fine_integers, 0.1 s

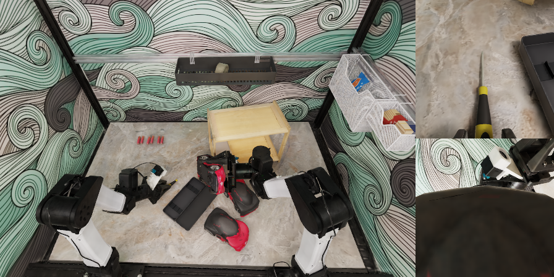R 298 -16 193, -3 100 -3, -46 -4 -89, 84. L 337 179 29, 58 -61 -54, -72 -70 1, 28. Camera -128 -43 859, 66 5 -75, 3 -100 -4
29763,-1554,19300,-15701,3557,3912,8407,33651,17892,2918,22698,-9527,12358,2794

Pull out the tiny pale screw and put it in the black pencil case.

29758,-1556,19327,-15702,3558,3914,7048,31534,16000,9320,21346,-8562,12089,2832
